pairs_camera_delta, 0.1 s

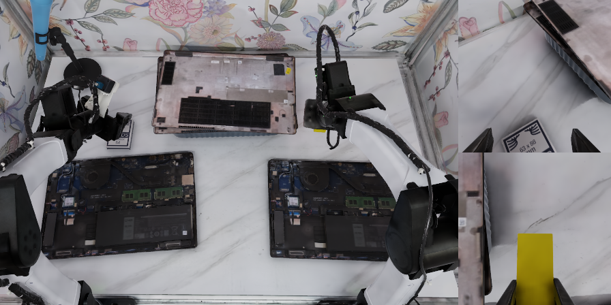R 228 -92 862, 7 -8 99, 100 8 -6, 29. L -291 -107 890, 35 -38 86, 87 48 -14, 68. Camera 862, 0 -43 -90

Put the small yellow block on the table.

R: position x=+40 y=+11 z=+5 rotation rx=+4.0 ry=-4.4 rz=-6.7 grip=-29 | L: position x=+22 y=-25 z=-7 rotation rx=+18.9 ry=+4.2 rz=+19.7 grip=-6
